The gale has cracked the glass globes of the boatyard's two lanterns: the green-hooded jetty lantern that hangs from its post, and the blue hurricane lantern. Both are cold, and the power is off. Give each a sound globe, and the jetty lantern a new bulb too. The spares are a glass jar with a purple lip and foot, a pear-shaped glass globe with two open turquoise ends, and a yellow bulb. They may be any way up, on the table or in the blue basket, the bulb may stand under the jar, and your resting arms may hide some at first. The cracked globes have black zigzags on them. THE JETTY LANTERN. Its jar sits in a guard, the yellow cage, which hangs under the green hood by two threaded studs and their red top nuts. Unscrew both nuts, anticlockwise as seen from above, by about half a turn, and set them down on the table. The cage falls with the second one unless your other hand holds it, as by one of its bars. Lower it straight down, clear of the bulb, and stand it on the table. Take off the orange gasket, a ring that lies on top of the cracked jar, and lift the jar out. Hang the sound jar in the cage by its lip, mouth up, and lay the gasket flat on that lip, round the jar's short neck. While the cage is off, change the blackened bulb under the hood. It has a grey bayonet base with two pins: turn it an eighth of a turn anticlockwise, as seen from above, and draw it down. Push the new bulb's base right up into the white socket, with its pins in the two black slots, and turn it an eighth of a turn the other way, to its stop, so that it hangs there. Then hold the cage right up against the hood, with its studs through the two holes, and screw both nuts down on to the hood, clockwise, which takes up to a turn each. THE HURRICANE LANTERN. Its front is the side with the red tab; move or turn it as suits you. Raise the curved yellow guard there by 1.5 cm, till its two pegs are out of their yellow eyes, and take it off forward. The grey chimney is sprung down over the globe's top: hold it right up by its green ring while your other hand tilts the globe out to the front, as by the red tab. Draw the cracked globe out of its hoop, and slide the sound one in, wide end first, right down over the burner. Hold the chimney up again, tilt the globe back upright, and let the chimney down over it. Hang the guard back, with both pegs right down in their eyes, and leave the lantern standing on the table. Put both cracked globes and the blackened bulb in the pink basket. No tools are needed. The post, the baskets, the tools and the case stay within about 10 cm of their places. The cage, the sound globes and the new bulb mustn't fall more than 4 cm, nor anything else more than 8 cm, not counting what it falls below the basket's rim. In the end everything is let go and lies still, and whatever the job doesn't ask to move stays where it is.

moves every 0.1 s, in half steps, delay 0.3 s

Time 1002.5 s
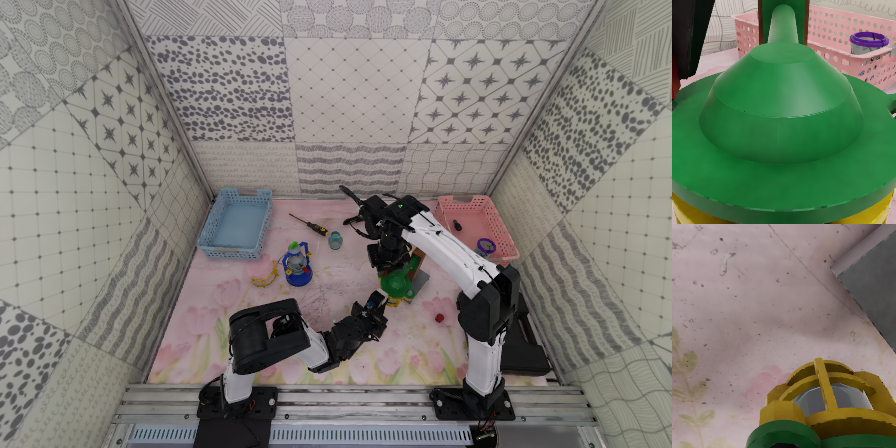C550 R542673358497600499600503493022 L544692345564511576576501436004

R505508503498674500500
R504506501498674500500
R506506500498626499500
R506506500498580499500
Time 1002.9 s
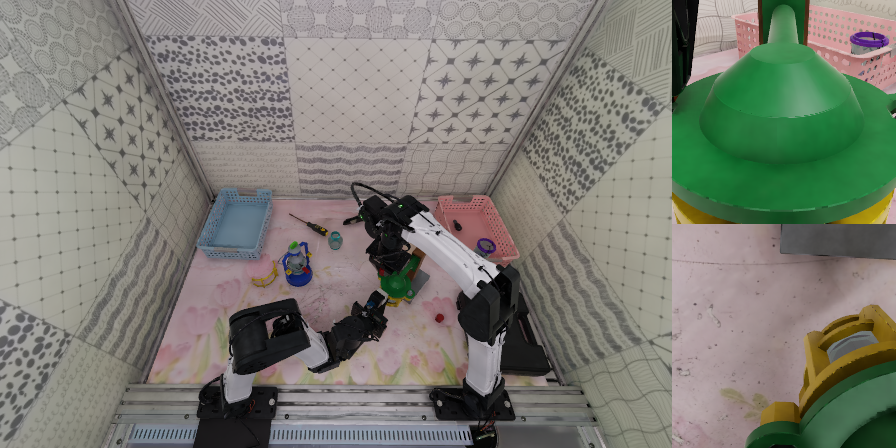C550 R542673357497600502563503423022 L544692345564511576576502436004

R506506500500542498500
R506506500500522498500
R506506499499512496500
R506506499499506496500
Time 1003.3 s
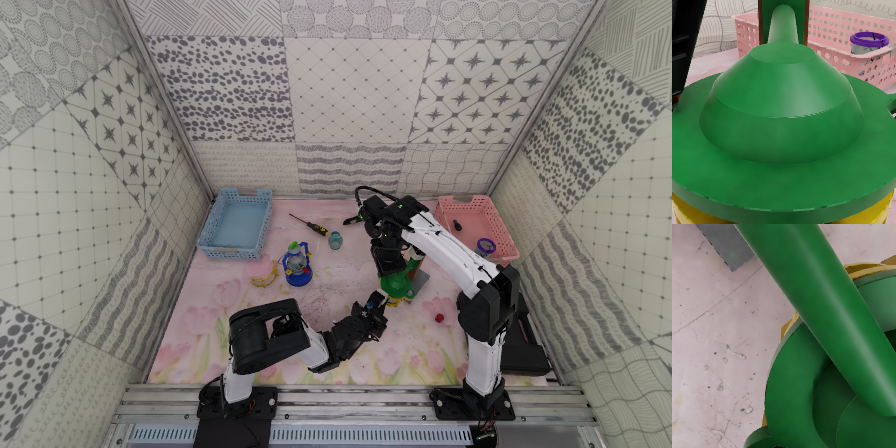C550 R541673356497600503518503402022 L544692345564511576576502436004

R506506499
R506504499
R506504499
R506504499
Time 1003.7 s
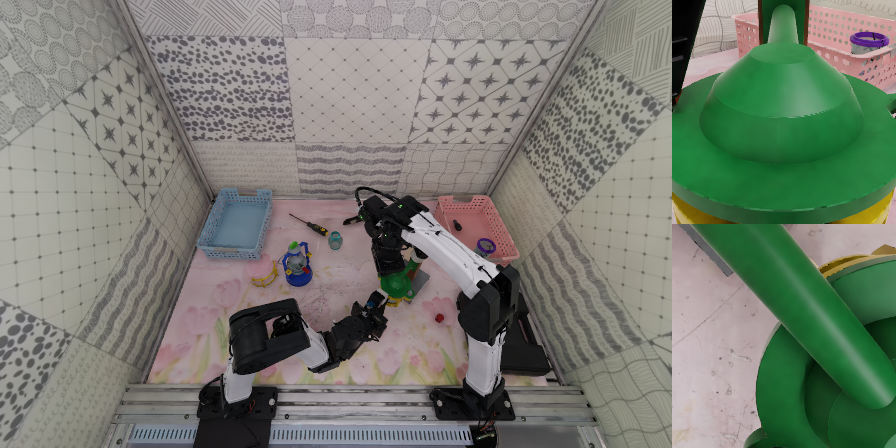C550 R541673356497600503513503401022 L544692345564511576576502436004

R506504499
R506504499
R506504499
R506502499
R504498499500498498500
R504498499501454498500
R504498499501410498500
R506498499501374496500
R504498499503356495500
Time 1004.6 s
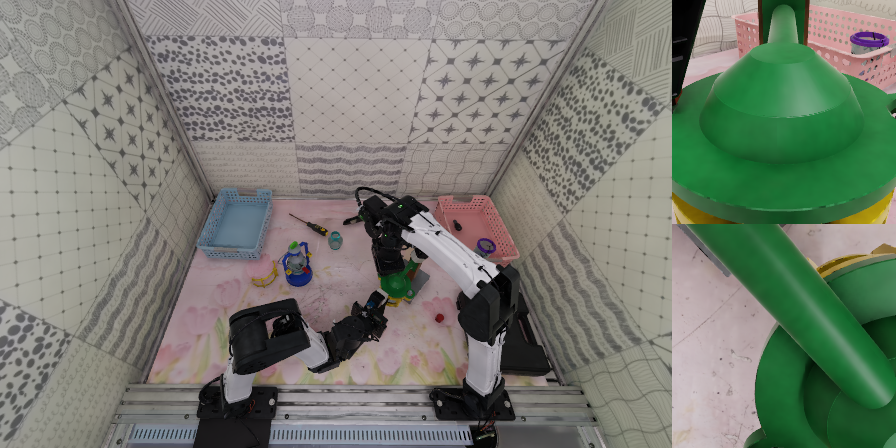C550 R541673356497600503515503401022 L544692345564511576576502436004

R504498501503346495500 L500496502
R504498501503342495500 L500496502
R504498501503338495500 L502496501
R502498501503336497500 L502494501
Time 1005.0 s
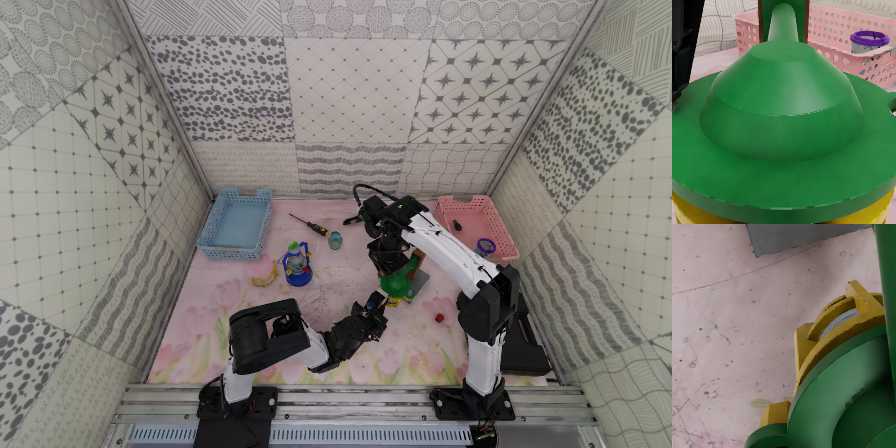C550 R542673357496600501568503427022 L543692345564512576576502436004

R502498501503336497500 L502494501
R502498501503336497500 L502494501
R502498501503336497500 L502494501
R500498502501336498500 L502494501
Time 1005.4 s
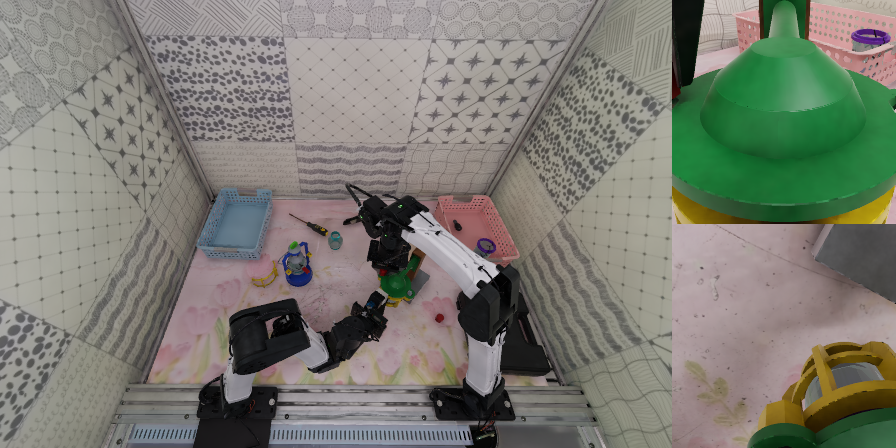C550 R541673358497600499600503494022 L543692345564512576577502436004

R500498500501336498500 L502494501
R500498500501336498500 L502494501
R500498500501338498500 L502494501
R500498500501338498500 L502494501
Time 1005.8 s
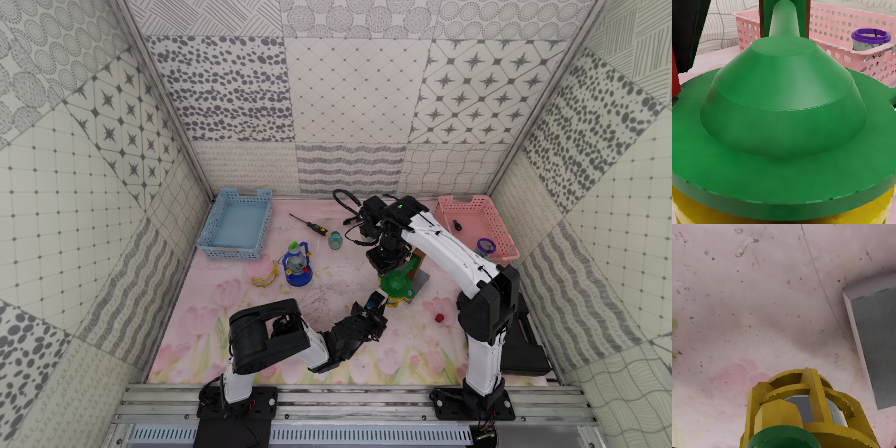C550 R541673358499600498576502564022 L543692345564512576577502436004

R498498500501338498500 L502494501
R498494500502336500500 L502494501
R498494500502380500500 L500494502
R498494499500422500500 L502494501
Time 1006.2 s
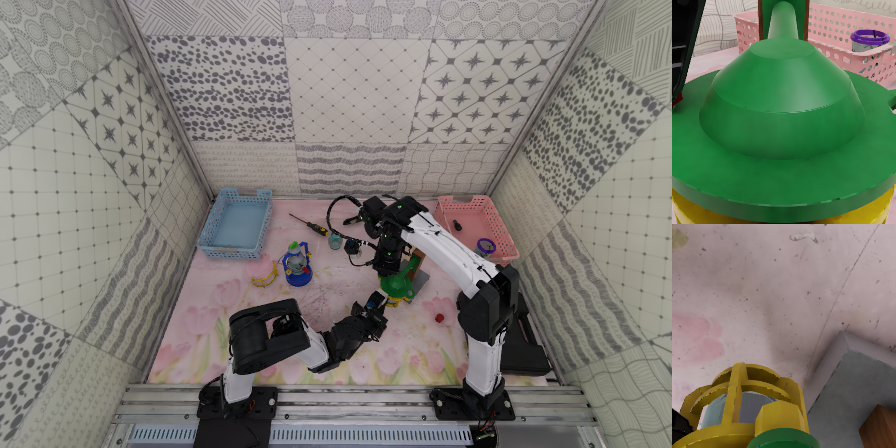C550 R540674358501600498512502599022 L543692345564512576576502435004

R500494498500458500500 L502494501
R498494499500476502500 L502492501
R498494499500532502500 L500492502
R498494499499582502500 L500492502
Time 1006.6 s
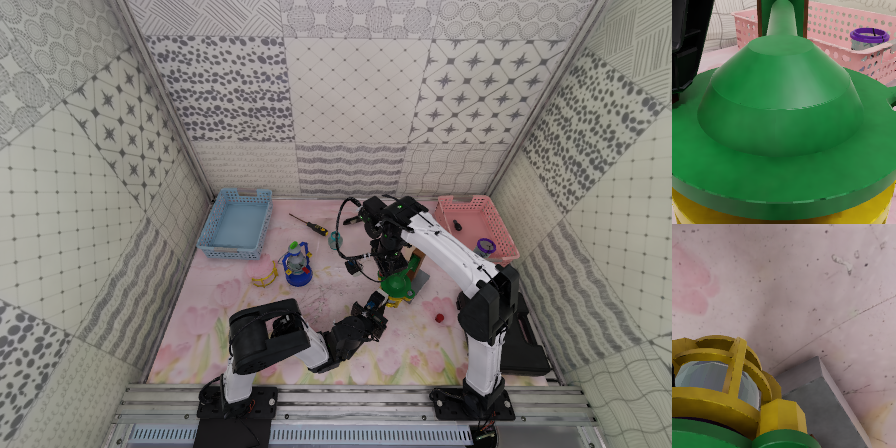C550 R540674358503600499466502594022 L543692345564512576576502435004

R498494499499622504500 L500492502
R498494499499644504500 L502492501
R498498500499610504500 L502494501
R498500500501570504500 L502494500
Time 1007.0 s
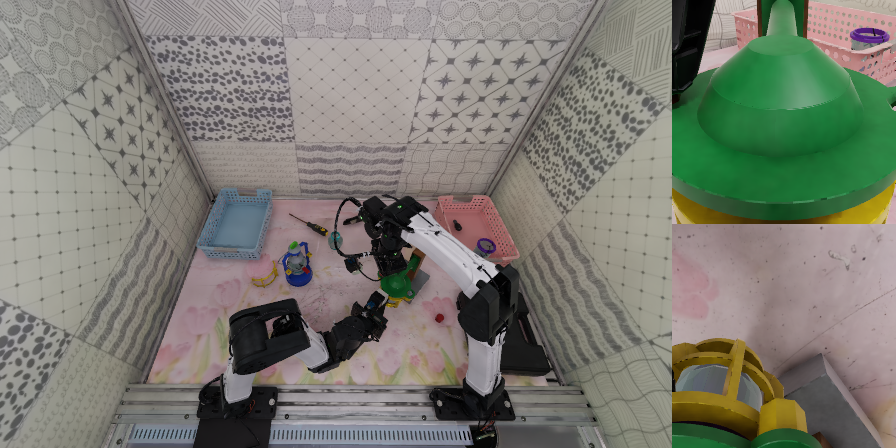C550 R540674358502600498491502600022 L543692345564512576576502435004

R498500500501578504500 L500494500
R496500501501604504500 L500494502
R496496501501630504500 L500490502
R496496501501642504500 L500492500
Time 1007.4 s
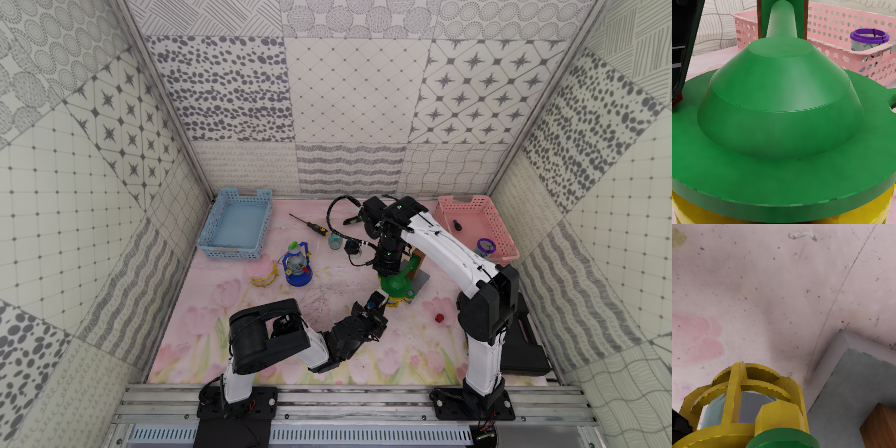C550 R541674358501600497538502592022 L543693345564513576576503435004

R497496503501650504500 L502492500
R497496503501652504500 L500492500
R497496503501654504500 L500492500
R496496501501654504500 L500494500
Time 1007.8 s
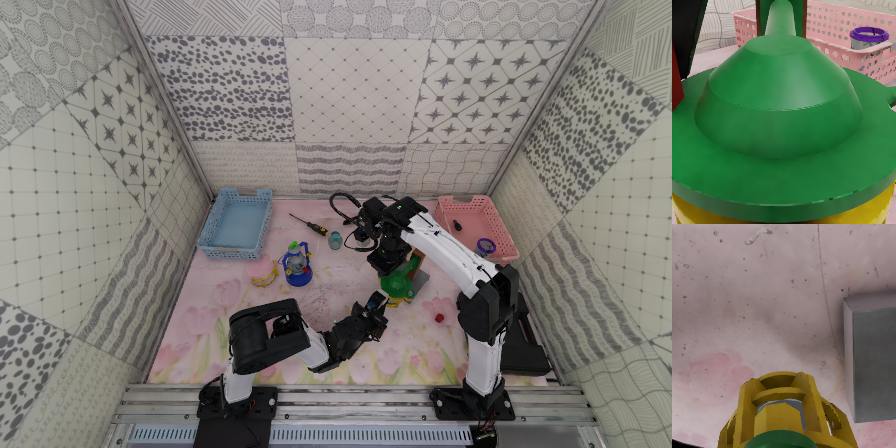C550 R541674358499600498586502551022 L544692345564512576576502435004

R497496503501656504500 L500494500
R497496503501656504500 L498496500
R499496502501656504500 L500496500
R499496502501656504500 L500496500
